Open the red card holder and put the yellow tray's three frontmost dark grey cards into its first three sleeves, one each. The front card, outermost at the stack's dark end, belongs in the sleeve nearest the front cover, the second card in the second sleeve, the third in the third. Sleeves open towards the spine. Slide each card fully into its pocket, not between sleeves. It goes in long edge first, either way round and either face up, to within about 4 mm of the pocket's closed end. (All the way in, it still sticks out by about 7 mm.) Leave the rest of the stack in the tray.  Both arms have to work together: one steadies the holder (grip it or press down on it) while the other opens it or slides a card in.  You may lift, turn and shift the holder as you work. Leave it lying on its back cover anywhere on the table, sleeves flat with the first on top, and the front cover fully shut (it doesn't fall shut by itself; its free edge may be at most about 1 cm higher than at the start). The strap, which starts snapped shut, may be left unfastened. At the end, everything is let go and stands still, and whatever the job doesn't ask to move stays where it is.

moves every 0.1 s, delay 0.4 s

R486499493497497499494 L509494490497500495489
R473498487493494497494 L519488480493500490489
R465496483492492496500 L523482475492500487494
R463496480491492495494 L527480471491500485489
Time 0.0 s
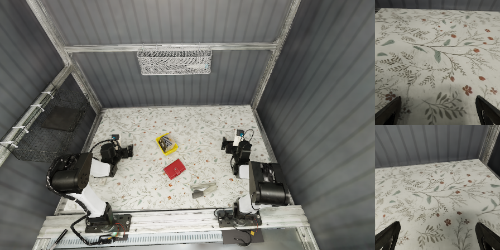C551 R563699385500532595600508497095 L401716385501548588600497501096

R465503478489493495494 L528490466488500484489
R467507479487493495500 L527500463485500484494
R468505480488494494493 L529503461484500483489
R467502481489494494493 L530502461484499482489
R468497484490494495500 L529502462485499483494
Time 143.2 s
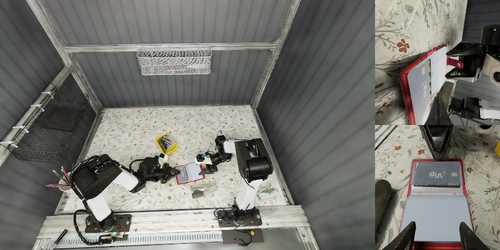C551 R512718346422560482477499597054 L487714340589538526537408509000

R506510499500500495500
R506510499500500495500
R506510499500500495500
R506510499500500495500
R506510499500500495500 L495491507497498508500
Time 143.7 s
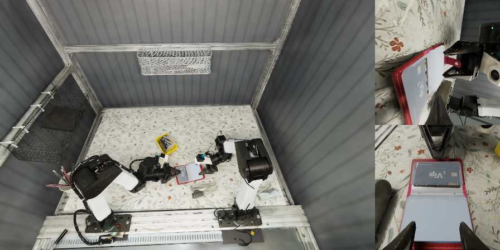C551 R512718346422560482477499597054 L487713340589537525536407509000

R506510499500500495500 L490481514494496515500
R506510499500500495500 L484473522493495521500
R506510499500500495500 L476476527492494525500
R506510499500500495500 L468497525487493531514
R506510499500500495500 L462513519482493535506
R506510499500500495500 L459515516482493535507
R506510499500500495500 L459512517483494534500
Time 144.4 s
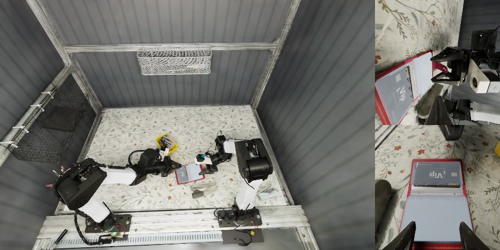C551 R512718346422560482477499597054 L488699349585544528543410510000

R506510499500500495500 L458515517483494534511
R506510499500500495500 L457515517482494534507
R506510499500500495500 L456514516482494534511
R506510499500500495500 L456512516483494534508
R506510499500500495500 L454513514483495534511
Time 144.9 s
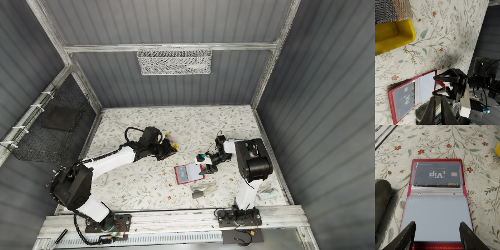C551 R512718346422560482477499597054 L481694364565571527566430526012

R506510499500500495500 L453514513483495534507
R506510499500500495500 L459515501485496527500
R506510499500500495500 L460518498485496525500
R506510499500500495500 L462518495486497524500
R506510499500500495500 L466516502487497523500
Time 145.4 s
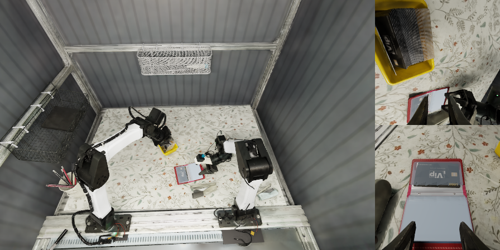C551 R512718346422560482477499597054 L473692379538590521581457540030

R506510499500500495500 L469514497489497519500
R506510499500500495500 L471516490489497518500
R506510499500500495500 L474516486490498517500
R506510499500500495500 L478515489491498516500
R506510499500499495500 L480515490492498515500
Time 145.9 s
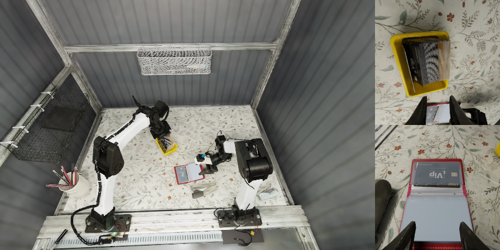C551 R512718346422560482477499597054 L466697386518598512586478547030

R506510499500500495500 L480514489492498514500
R506510499500500495500 L480513489492497514500
R506510499500500495500 L481512489492497513500
R506510499500500494500 L482511489493497513500
R506510499500500494500 L482509487493498511500
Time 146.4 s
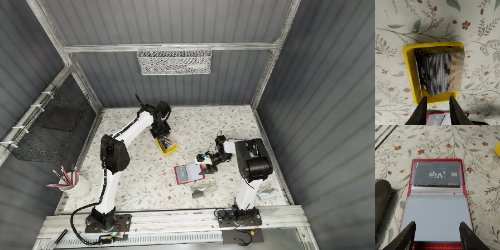C551 R512718346422560482477499597054 L464701387509599509586487549030

R506510499500500495500 L483505486493498510500
R506510499500500495500 L485503486494499509500
R506510499500500495500 L486503487494499508500
R506510499500500495500 L486504486494499508500
R506510499500500495500 L487504488495499507500
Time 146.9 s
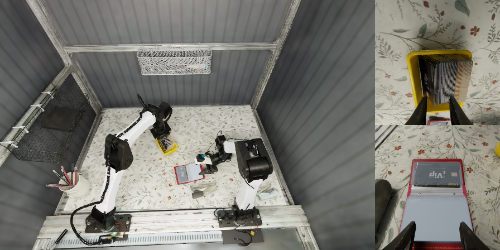C551 R512718346422560482477499597054 L462703388504600507586493551030

R506510499500500495500 L491503490496500506500
R506510499500500494500 L494502493497500504500
R506510499500500494500 L497502495498500502500
R506510499500500495500 L499501498
R506510499500500495500
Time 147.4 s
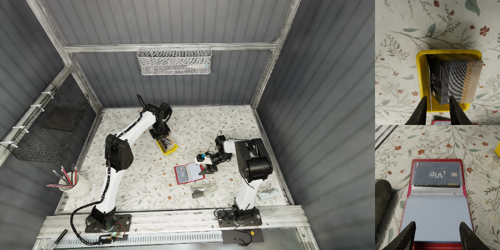C551 R512718346422560482477499597054 L459704385498600504586500552030

R506510499500500494500
R506510499500500494500 L500504499
R506510499500500495500 L500507498
R506510499500500495500 L499509497
R506510499500500494500 L501504500
R506510499500500494500 L503500503503500498491
R506510499500500495500 L504496505504500497491
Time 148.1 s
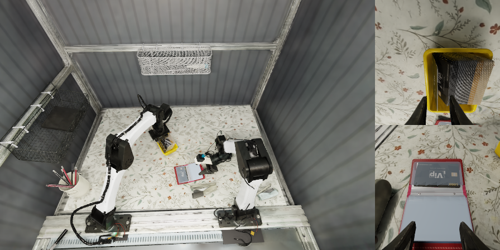C551 R512718346422560482477499597054 L458706384496600501586503552030

R506510499500500495500 L503496505504500497495
R506510499500500495500 L502497503503500498500
R506510499500500495500 L502497503503500498500
R506510499500500494500 L503495504504500497500
R506510499500500494500 L502494503503500498500
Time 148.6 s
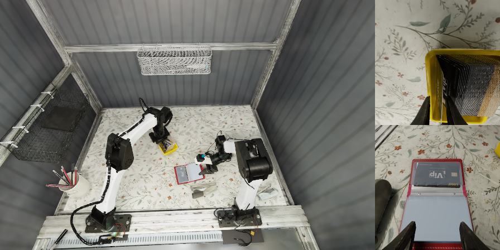C551 R512718346422560482477499597054 L458710383495600499586505551021

R506510499500500495500 L502493503503500498500
R506510499500500495500 L503490504504500497500
R506510499500500494500 L503490504504500497500
R506510499500500495500 L502491503503500498500
R506510499500500495500 L502490502503500498500
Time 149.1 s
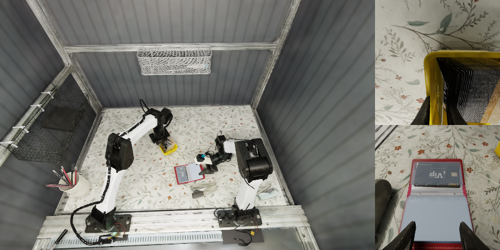C551 R512718346422560482477499597054 L458711383495600499586505551021

R506510499500500495500 L501491501
R506510499500500494500 L501493501
R506510499500500495500 L500498500
R506510499500500495500 L500502499
R506510499500500494500 L500503499
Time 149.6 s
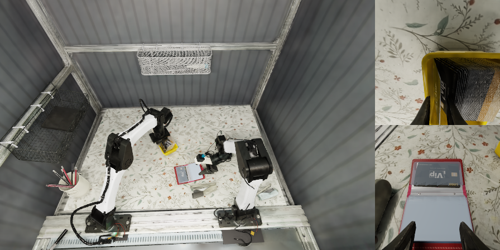C551 R512718346422560482477499597054 L458709384497600502586502552021

R506510499500500494500 L500503499
R506510499500500495500 L500502499
R506510499500500495500
R506510499500500494500
R506510499500500495500
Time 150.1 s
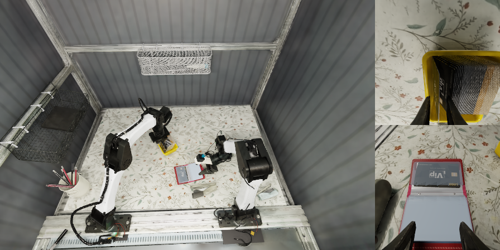C551 R512718346422560482477499597054 L458709384497600503586501552021

R506510499500500495500
R506510499500500495500 L499501499499500500492
R506510499500500494500 L498501498499500500492
R506510499500500495500 L497501498499500500490
R506510499500500495500 L495500497499500500494
R506510499500500494500 L495498498500500499490
R506510499500500495500 L495496498501501499494
R506510499500500495500 L498494500
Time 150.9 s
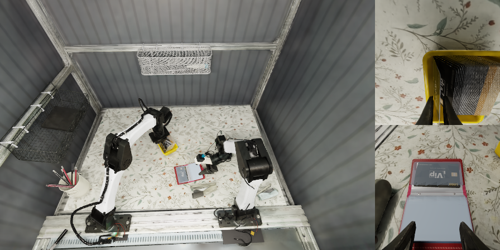C551 R512718346422560482477499597054 L458710383496600501586503552008

R506510499500500495500 L498494501
R506510499500500494500 L499495502
R506510499500500494500 L498495501
R506510499500500495500 L498491502
R506510499500500495500 L499487502
